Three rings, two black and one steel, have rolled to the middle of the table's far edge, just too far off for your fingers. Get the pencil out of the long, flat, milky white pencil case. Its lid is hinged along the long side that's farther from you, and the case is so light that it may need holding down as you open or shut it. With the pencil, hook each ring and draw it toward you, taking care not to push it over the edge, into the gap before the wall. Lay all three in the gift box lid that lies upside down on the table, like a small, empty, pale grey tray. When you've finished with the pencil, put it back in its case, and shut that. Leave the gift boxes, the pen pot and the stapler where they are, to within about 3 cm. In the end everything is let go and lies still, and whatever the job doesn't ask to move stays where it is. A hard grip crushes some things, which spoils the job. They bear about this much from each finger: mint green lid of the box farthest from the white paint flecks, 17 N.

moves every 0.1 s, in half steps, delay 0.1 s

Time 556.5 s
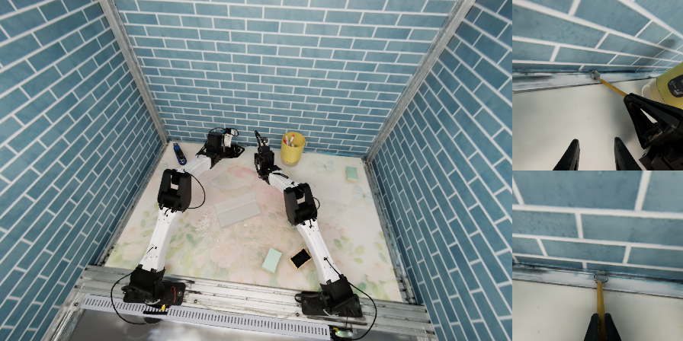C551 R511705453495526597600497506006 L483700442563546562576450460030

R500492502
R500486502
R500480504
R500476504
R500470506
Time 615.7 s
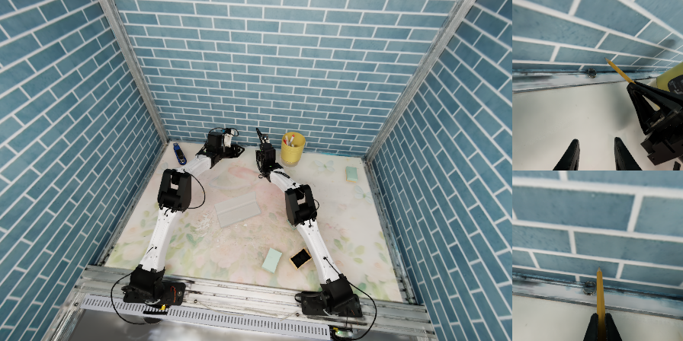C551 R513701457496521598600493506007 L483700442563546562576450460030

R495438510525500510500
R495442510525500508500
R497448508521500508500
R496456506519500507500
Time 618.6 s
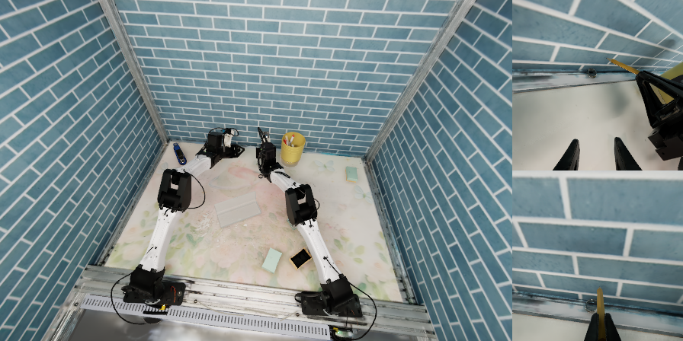C551 R513697458495513599600495506006 L483700442563546562576450460030

R477504484490502503496
R475508484490500505496
R473514484490500505496
R479514488488500505496
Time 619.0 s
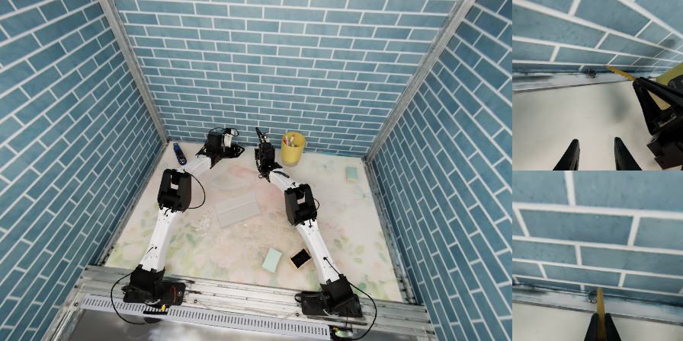C551 R512699456496518598600494506006 L483700442563546562576450460030

R483512491486502503496
R485510493490502505496
R486504497496502504496
R486516497
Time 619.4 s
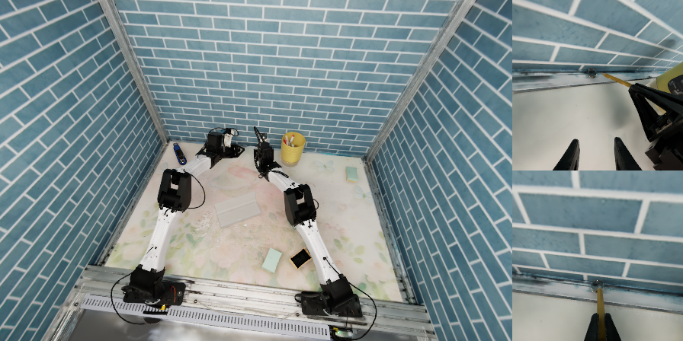C551 R511701455496524597600494506006 L483700442563546562576450460030

R488522497
R488524497
R488526499
R488530499
R488534499
R488536499
R488538497
R488538497
R488538499
R488540497
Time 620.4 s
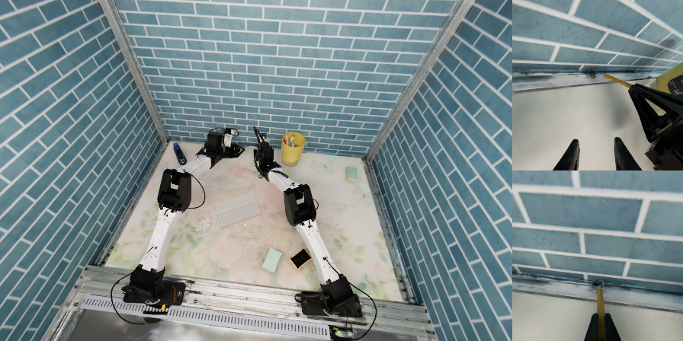C551 R511701455496524597600495506006 L483700442563546562576450460030

R488540497
R488538497
R492532499
R498516500
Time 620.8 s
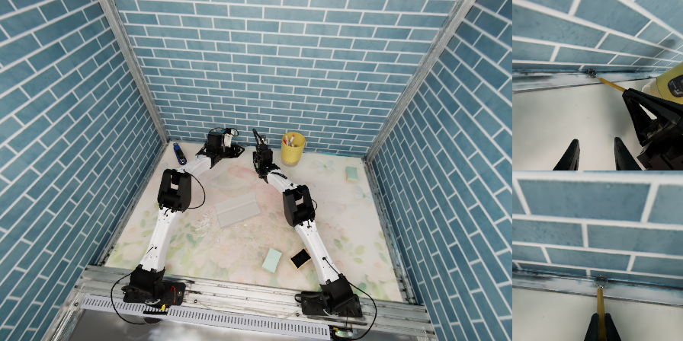C551 R509703455496524597600496505006 L483700442563546562576450460030

hold
hold
hold
hold
R502504502
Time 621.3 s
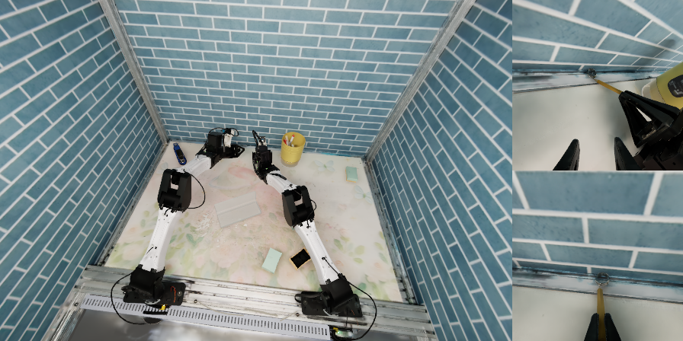C551 R509705455496524597600497505006 L483700442563546562576450460030

R504504502
R506506502
R508506501
R508506501
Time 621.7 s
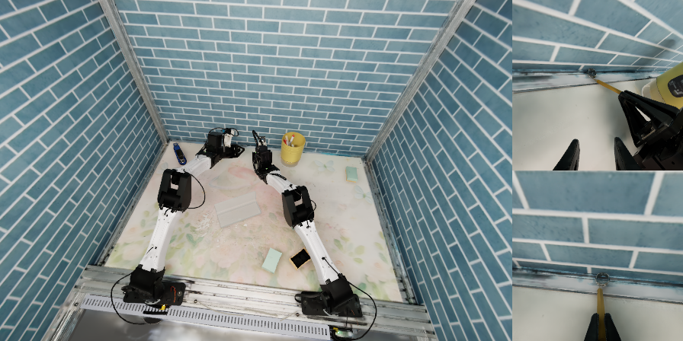C551 R509705455496524597600497505006 L483700442563546562576450460030

R510508503
R510508503
R510508503
R508508503
R508508503
R506508504
R508508503
R506508504
R506506504
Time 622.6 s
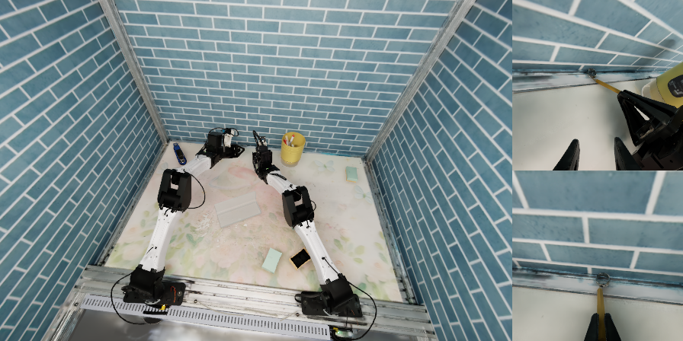C551 R509706455495524597600497506006 L483700442563546562576450460030

R504506502
R506504500
R506504500
R506504500
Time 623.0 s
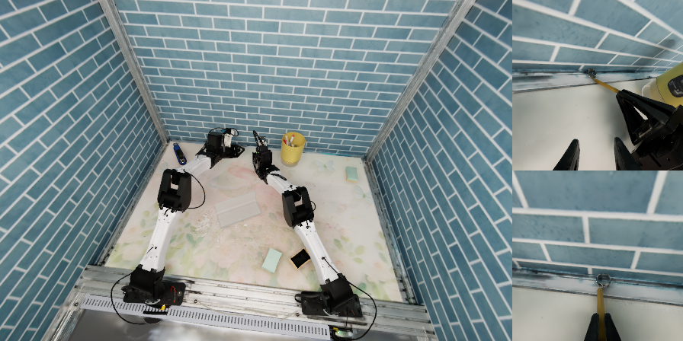C551 R509706456495523597600497506006 L483700442563546562576450460030

R506504500
R504504500
R504504500
R504502500
R504504500
R504504500
R504504500
R504504500
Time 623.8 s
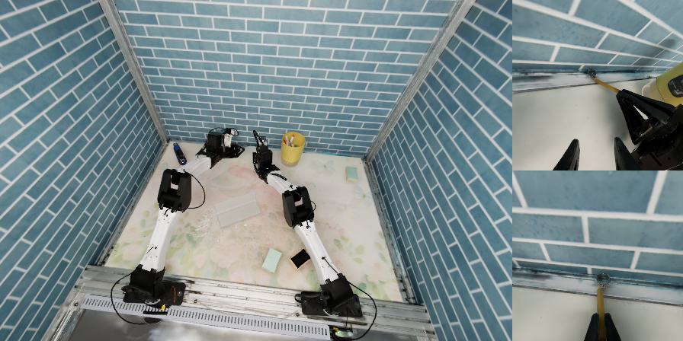C551 R509706456495524597600497506006 L483700442563546562576450460030

R502504498
hold
R502504498
hold
R502502498
R504502498
R506502498
R506502498
R506500498
R506500498
R506500498
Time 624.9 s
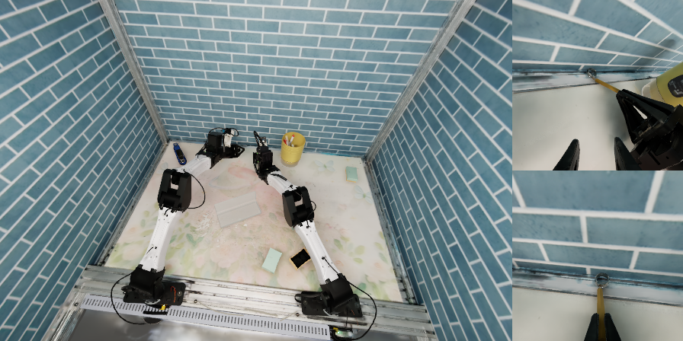C551 R509706456495523597600497506006 L483700442563546562576450460030

R504500496
R504500496
R504500498
hold
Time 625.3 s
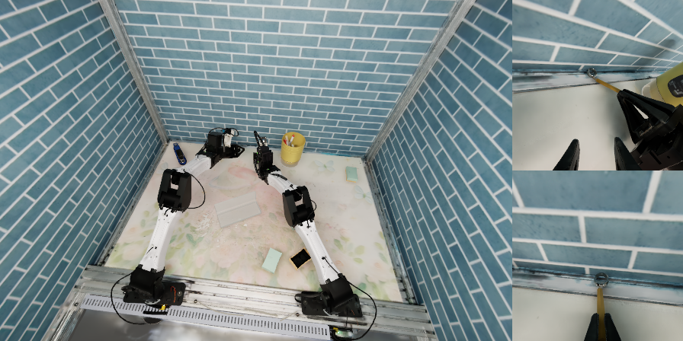C551 R510706456495523597600497506006 L483700442563546562576450460030

hold
hold
hold
hold
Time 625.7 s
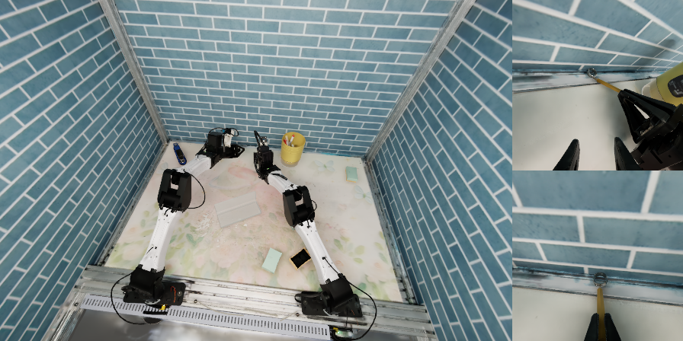C551 R510706456495524597600497506006 L483700442563546562576450460030

hold
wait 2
R498502500
R500502500504500502496
R500502500506500502496
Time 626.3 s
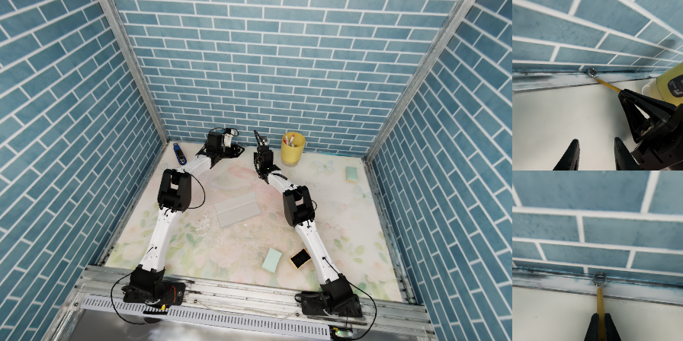C551 R510706456495524597600497506006 L483700442563546562576450460030

R500506500508500501496
R500506498510500501496
R500506498512500501496
R500504498514500501496
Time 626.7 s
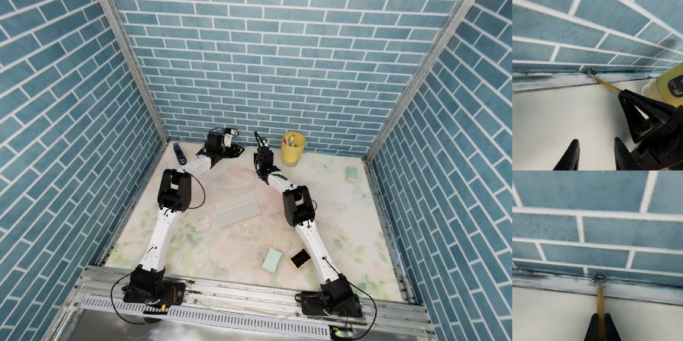C551 R511706455495522598600497506006 L483700442563546562576450460030

R500506498514500501496
R500506496514500501496
R500506496516500503496
R500506496516500503496
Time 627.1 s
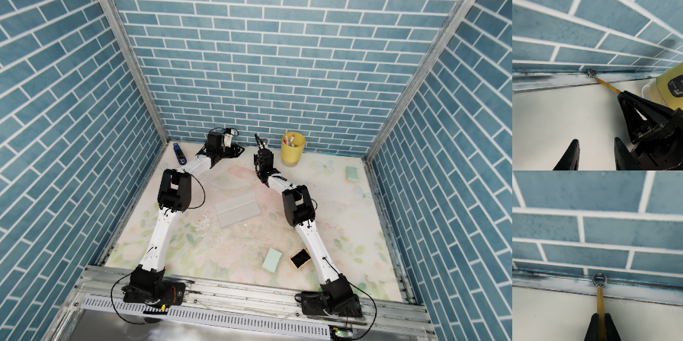C551 R511707455495517598600496506006 L483700442563546562576450460030

R500504496516500503496
R500506496516500501496
R500506496516500501496
R500506496516500503496
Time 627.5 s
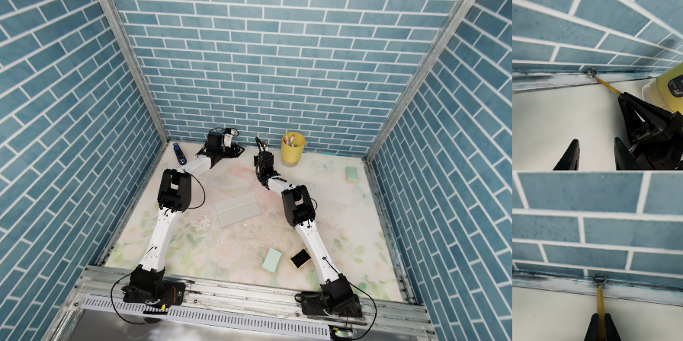C551 R511707454494512599600496506006 L483700442563546562576450460030

R500506498516502503496
R498506498518500503496
R498506498516500505496
R496506498516500505496
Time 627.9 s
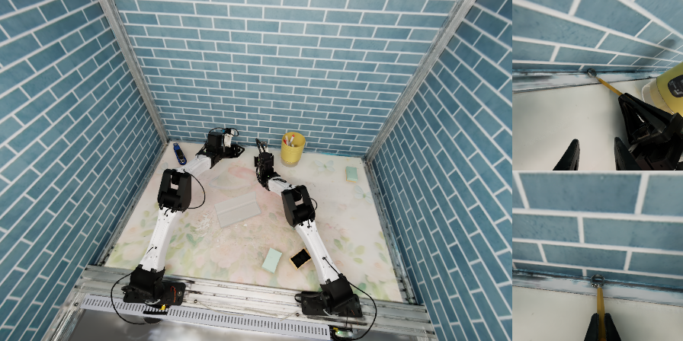C551 R511708454495510599600495506006 L483700442563546562576450460030

R496504500514500505496
R496504500512500505496
R496502502506500505496
R496498502502500504496
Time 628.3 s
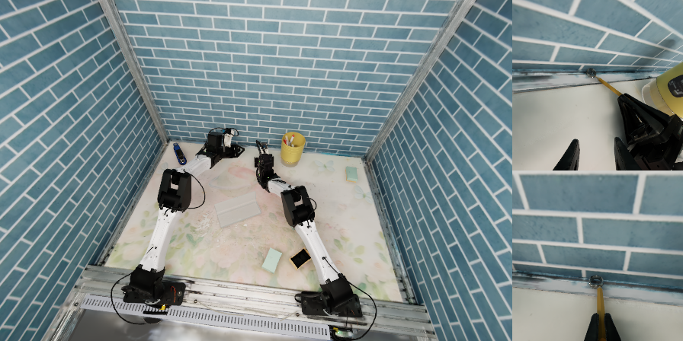C551 R511708454495507600600495505006 L483700442563546562576450460030

R494498504496500502496
R494496504494498502496
R495496506492498503496
R494496504490498503496
